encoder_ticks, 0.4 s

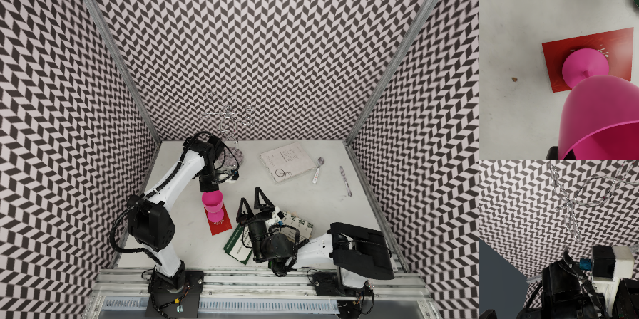R joints 79 101 41 88 65 93, 223 31 268, 96 19 18, 6 50 -86, 93. L joints -23 100 96 -84 -1 56, 301 187 181, 2 0 -100, -98 -21 -2, 5. Camera -99 52 871, 63 3 -78, 2 -100 -2
2944,3195,2511,3048,2789,3104,93,1792,3188,3139,1091,2037,2682,5

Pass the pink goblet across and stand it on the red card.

2937,3217,2509,3048,2794,3098,92,1787,3188,3144,1077,2047,2695,0
